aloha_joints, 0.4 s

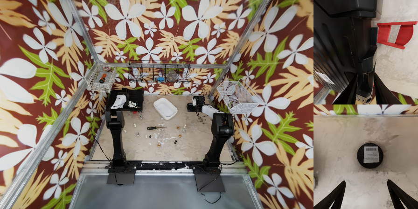R joints -1 115 79 -19 -2 0, 504 -297 65, 57 3 -82, 2 -100 -2, 91. L joints 3 131 114 -57 -6 94, 509 353 73, 26 13 -96, -97 2 -26, 36. Camera -116 66 895, 63 -1 -78, 0 -100 1
[0.053, 2.294, 1.998, -1.002, -0.105, 1.643, 0.39, -0.011, 2.011, 1.384, -0.333, -0.031, -0.007, 0.99]

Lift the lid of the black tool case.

[0.065, 2.310, 1.975, -1.003, -0.118, 1.650, 0.39, -0.018, 2.015, 1.404, -0.307, 0.000, 0.003, 1.00]
